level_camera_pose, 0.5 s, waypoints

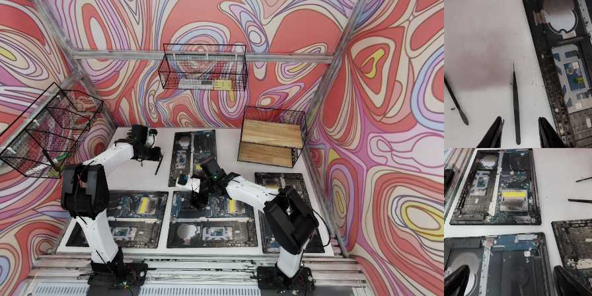R -137 731 351, -79 61 0, 2 2 100, 92. L -323 766 583, 13 87 48, 98 -5 -17, 35. Camera 846, 0 77 64, 100 -1 0
R466683338421561500502502600092 L419691396513587548598495483035

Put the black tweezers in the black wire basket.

R465683338421561500502502600094 L419698403506587549599500488035
